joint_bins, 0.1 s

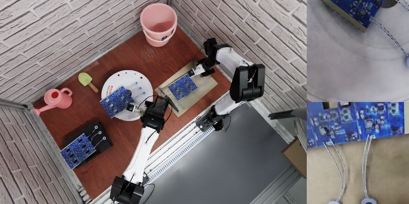R joints -30 97 62 -56 -6 -106, 255 -435 52, 2 9 -100, 97 -24 0, 35. L joints -59 106 87 -51 -26 -91, 278 -18 141, 52 -3 -85, 50 -80 34, 48. Camera 145 41 918, 17 -14 -98, -63 -78 0

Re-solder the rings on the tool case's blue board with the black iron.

128 128 128 128 128 128 101 122 135 134 131 122 135 139
